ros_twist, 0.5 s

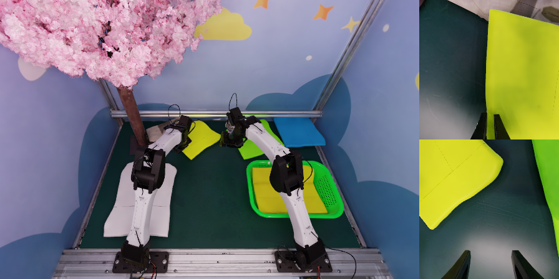R 495 -37 90, 26 32 -91, 10 -95 -30, 51. L 532 207 28, 39 17 -90, 67 -72 16, 9. Camera -120 54 879, 64 -1 -77, 0 -100 1

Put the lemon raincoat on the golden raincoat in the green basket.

right_twist: {linear: {x: 0.000, y: 0.000, z: 0.000}, angular: {x: 0.00, y: 0.00, z: 0.00}}
right_gripper: {position: 0.052}
left_twist: {linear: {x: -0.110, y: -0.065, z: -0.019}, angular: {x: 0.10, y: 0.06, z: -0.86}}
left_gripper: {position: 0.000}
